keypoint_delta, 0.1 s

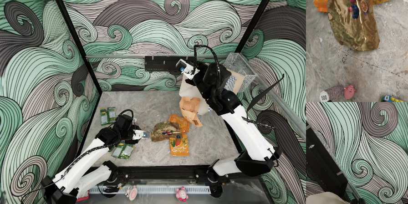R 182 325 516, -17 -3 99, 50 -86 6, 3. L -80 690 343, 48 77 41, -2 48 -88, 45. Camera 887, 0 76 65, 100 0 0

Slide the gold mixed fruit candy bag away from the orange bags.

R497507499499510499493517501 L517504503517489510505479516
